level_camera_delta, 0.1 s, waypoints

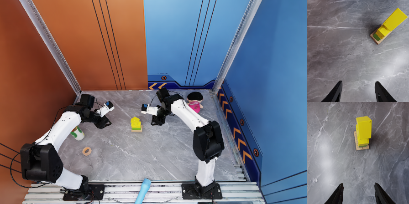R -8 736 479, -49 87 9, 17 -1 99, 52. L -288 737 475, 35 87 34, 69 0 -72, 53. Camera 899, -1 76 65, 100 1 0

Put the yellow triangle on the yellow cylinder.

R500501498499499499501 L500501500500501500501
